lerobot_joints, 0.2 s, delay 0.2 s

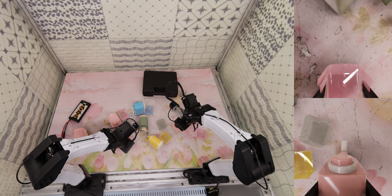R joints 18 78 49 -43 -7 -20, 261 -196 90, 25 21 -95, 63 -77 -1, 54. L joints -51 83 37 -25 -4 -7, 181 98 26, 23 -21 -95, -69 -73 -1, 48. Camera -100 9 906, 55 -3 -84, -5 -100 0
{"right_j1.pos": 18.5, "right_j2.pos": 77.8, "right_j3.pos": 48.7, "right_j4.pos": -42.6, "right_j5.pos": -6.7, "right_j6.pos": -20.2, "right_grip.pos": 58, "left_j1.pos": -50.9, "left_j2.pos": 83.0, "left_j3.pos": 36.6, "left_j4.pos": -25.5, "left_j5.pos": -4.5, "left_j6.pos": -6.6, "left_grip.pos": 51}

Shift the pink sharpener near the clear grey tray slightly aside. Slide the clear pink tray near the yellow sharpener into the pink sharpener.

{"right_j1.pos": 13.1, "right_j2.pos": 68.9, "right_j3.pos": 48.5, "right_j4.pos": -54.2, "right_j5.pos": -11.8, "right_j6.pos": -37.5, "right_grip.pos": 39, "left_j1.pos": -44.0, "left_j2.pos": 73.1, "left_j3.pos": 32.5, "left_j4.pos": -30.3, "left_j5.pos": -2.0, "left_j6.pos": 0.6, "left_grip.pos": 37}
